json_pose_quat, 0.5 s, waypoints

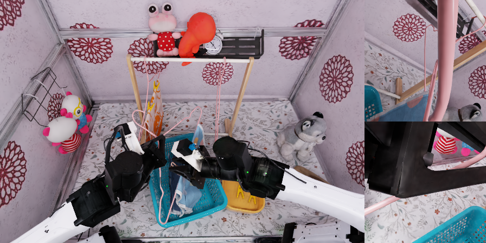R 167 79 334, 29 88 -37, 95 -29 7, 26. L 226 119 378, 90 -40 -17, -17 -68 71, 5. Camera -130 61 886, 64 -1 -77, -2 -100 -1
{"right": {"position": [0.167, 0.079, 0.334], "rotation": [0.311, -0.654, -0.508, -0.466], "gripper": 0.026}, "left": {"position": [0.226, 0.119, 0.378], "rotation": [0.371, 0.751, 0.150, 0.526], "gripper": 0.005}}

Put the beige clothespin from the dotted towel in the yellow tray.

{"right": {"position": [0.167, 0.084, 0.342], "rotation": [0.314, -0.654, -0.501, -0.473], "gripper": 0.013}, "left": {"gripper": 0.000}}
